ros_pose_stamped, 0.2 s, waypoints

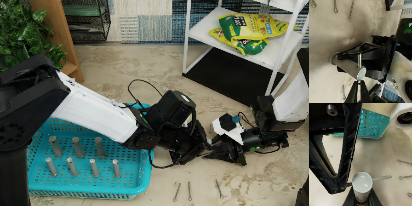R 242 -122 22, -6 94 -34, 100 7 1, 19. L 216 -115 67, 23 -72 -65, 13 -64 76, 7. Camera -244 0 713, 69 2 -72, 2 -100 -2
right_pose: {position: {x: 0.2417, y: -0.1223, z: 0.0222}, orientation: {x: -0.558, y: -0.601, z: -0.393, w: 0.416}}
right_gripper: {position: 0.0192}
left_pose: {position: {x: 0.2163, y: -0.1149, z: 0.0670}, orientation: {x: 0.903, y: 0.107, z: 0.078, w: 0.409}}
left_gripper: {position: 0.0069}

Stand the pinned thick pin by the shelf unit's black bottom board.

right_pose: {position: {x: 0.2426, y: -0.1243, z: 0.0214}, orientation: {x: -0.566, y: -0.599, z: -0.391, w: 0.410}}
right_gripper: {position: 0.0000}
left_pose: {position: {x: 0.2209, y: -0.1169, z: 0.0649}, orientation: {x: 0.903, y: 0.098, z: 0.069, w: 0.412}}
left_gripper: {position: 0.0000}
